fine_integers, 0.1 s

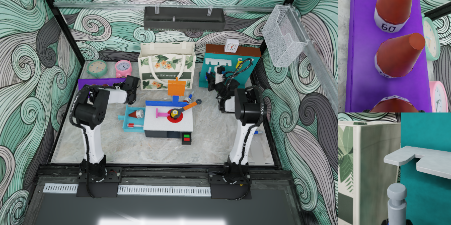R 524 -235 149, 88 47 -1, 47 -88 -1, 16. L 462 296 76, 59 64 -48, 64 -1 77, 45. Camera -194 -12 931, 51 0 -86, 1 -100 1
52385,-23510,14909,-19608,-4805,-19345,1645,46199,29610,7616,15219,21167,15244,4484

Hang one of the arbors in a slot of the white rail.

53131,-23529,16332,-19589,-4643,-19661,22,46600,29434,7478,15183,21120,15190,0
